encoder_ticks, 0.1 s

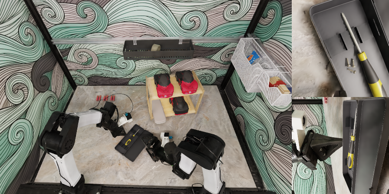R joints 50 110 14 81 -5 89, 229 -3 65, 55 80 -26, -15 -21 -97, 94. L joints -17 107 59 -32 28 36, 312 130 24, 2 -50 -87, -82 -51 27, 0. Camera -128 -43 859, 66 5 -75, 3 -100 -4
2620,3303,2210,2971,1994,3061,94,1859,3266,2725,1685,2362,2455,0

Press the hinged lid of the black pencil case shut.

2622,3364,2285,2972,1991,3060,95,1859,3266,2725,1685,2362,2455,0
